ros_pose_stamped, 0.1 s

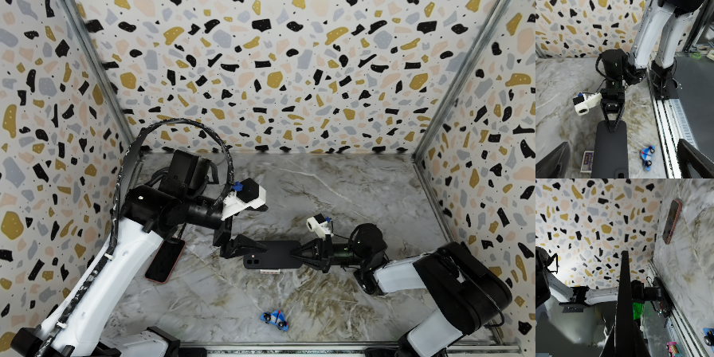R 217 -21 177, 0 100 0, 3 0 -100, 9. L 186 67 361, -1 -90 -44, -100 1 0, 91. Camera -138 62 889, 65 -1 -76, 0 -100 1
right_pose: {position: {x: 0.2168, y: -0.0210, z: 0.1766}, orientation: {x: -0.709, y: -0.012, z: -0.010, w: 0.705}}
right_gripper: {position: 0.0085}
left_pose: {position: {x: 0.1855, y: 0.0668, z: 0.3613}, orientation: {x: 0.599, y: -0.601, z: 0.372, w: 0.376}}
left_gripper: {position: 0.0914}

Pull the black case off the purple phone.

right_pose: {position: {x: 0.2138, y: -0.0199, z: 0.1825}, orientation: {x: -0.707, y: -0.093, z: -0.090, w: 0.696}}
right_gripper: {position: 0.0000}
left_pose: {position: {x: 0.1855, y: 0.0668, z: 0.3613}, orientation: {x: 0.598, y: -0.602, z: 0.372, w: 0.376}}
left_gripper: {position: 0.0924}
